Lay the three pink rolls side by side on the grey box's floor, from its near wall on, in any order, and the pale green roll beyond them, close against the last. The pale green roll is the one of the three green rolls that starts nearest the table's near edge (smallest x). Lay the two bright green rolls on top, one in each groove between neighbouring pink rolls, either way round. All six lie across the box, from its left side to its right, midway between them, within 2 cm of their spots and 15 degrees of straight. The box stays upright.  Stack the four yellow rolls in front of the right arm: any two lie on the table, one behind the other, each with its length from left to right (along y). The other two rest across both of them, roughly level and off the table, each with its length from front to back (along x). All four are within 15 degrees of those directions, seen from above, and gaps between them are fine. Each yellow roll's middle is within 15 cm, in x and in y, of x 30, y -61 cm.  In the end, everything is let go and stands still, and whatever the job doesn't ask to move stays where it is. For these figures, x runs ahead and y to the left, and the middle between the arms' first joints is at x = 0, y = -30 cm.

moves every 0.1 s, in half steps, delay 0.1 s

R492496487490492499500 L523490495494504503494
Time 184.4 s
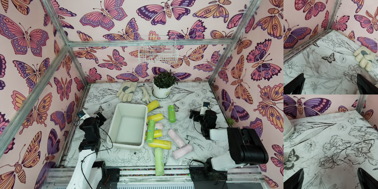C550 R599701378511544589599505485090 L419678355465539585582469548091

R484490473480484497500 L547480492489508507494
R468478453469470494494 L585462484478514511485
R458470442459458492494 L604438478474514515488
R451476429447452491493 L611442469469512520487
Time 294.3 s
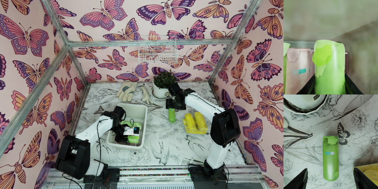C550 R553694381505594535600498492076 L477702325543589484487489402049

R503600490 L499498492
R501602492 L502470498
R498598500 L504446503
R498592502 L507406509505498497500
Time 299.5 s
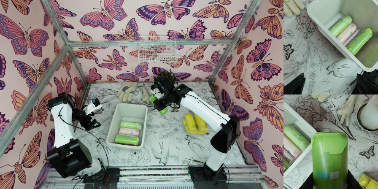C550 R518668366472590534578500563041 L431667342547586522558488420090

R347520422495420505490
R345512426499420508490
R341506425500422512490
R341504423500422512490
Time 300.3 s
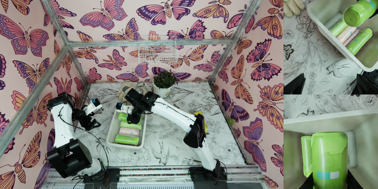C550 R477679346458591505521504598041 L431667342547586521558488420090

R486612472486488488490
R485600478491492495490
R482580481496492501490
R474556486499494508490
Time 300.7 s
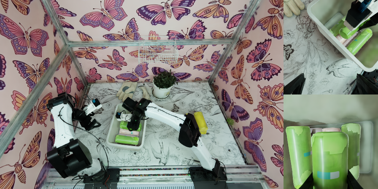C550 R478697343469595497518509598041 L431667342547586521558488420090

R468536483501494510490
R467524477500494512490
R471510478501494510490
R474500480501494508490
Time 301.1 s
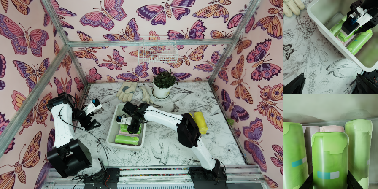C550 R477705342468595497517509598041 L431667342547586521558488420090

R480496481499494506490
R485498480497496506490
R486498482497496504490
R488498482497496504490
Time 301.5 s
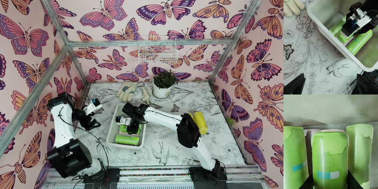C550 R476705342466594498516508598041 L431667342547586521558488420090

R488496482497496504490
R492496485
R497496490
R501496494
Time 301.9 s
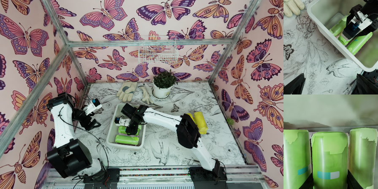C550 R474705341465594497515508599041 L431667342547586521558488420090

R504496501
R504496503
R504496503
R504496503
R503496505
R501496504
R501496504
R501496504
R501496504
R501496504500500500515
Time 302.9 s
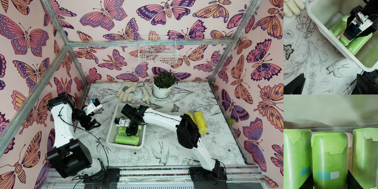C550 R474705339465593496514510599041 L431667342547586521558488420090

R501496506500500500515
R499496506500500500512
R497496506
R493470509
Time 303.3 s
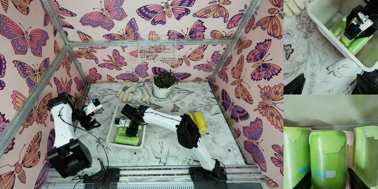C550 R475705339466594495514510598054 L431667342547586521558488420090

R488446512
R486406516505500509500
R488390514505500511500
R501386506506500513500
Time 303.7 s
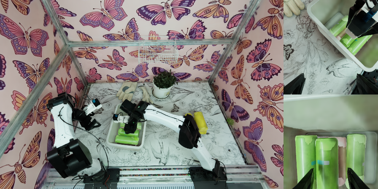C550 R472695341462592497514508599054 L431667342547586521558488420090

R508370503509500519500
R547384498506500515510
R579388501504500513510
R619428502498500500517
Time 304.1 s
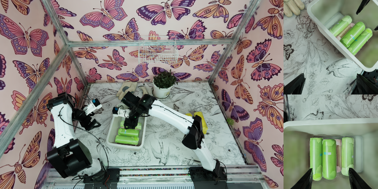C550 R475674341454589502514505599061 L431667342547586521558488420090

R641472501493498489512
R646512498489496480517
R640528495485492476511
R610526493489492480511
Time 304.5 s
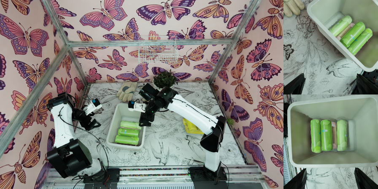C550 R498665342457590502518506598082 L431667342547586521558488420090

R586518494490490484506
R546512490493490493500
R519510493494490497500
R505512495496492499500
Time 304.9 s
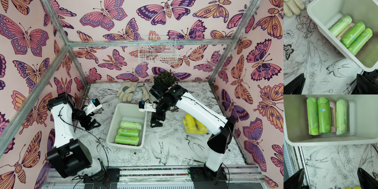C550 R511666341464593498517509598090 L431667342547586521558488420090

R498512498496494499500
R498512500
R498510500
R498510502
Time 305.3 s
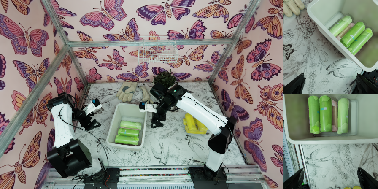C550 R512666340464593497515509598090 L431667342547586521558488420090

R498510502
R498510502
R498508502
R498508502
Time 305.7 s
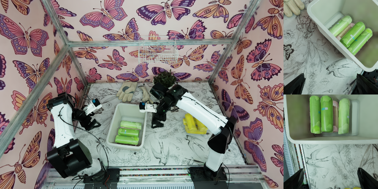C550 R512666340464593496514510599090 L431667342547586521558488420090

R497508504
R497506504
R497506504
R498504502
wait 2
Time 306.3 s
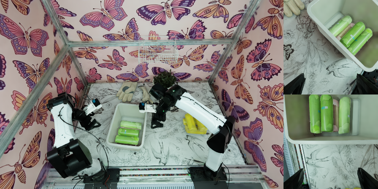C550 R511668340464593495514511598090 L431667342547586521558488420090

hold
hold
hold
hold
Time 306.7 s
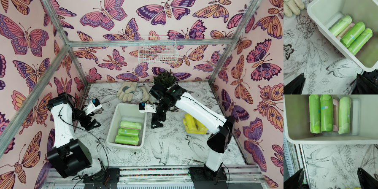C550 R511668340464593495514511598090 L431667342547586521558488420090

hold
hold
hold
hold
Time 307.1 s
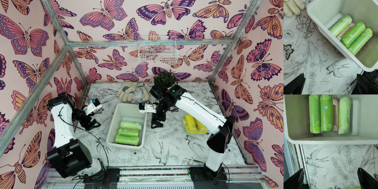C550 R511668340464593495514511598090 L431667342547586521558488420090

hold
hold
hold
hold
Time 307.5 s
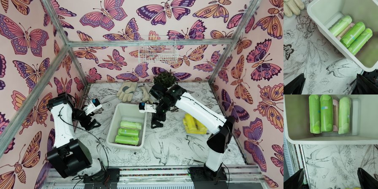C550 R511668341464593495514511598090 L431667342547586521559488420090

done
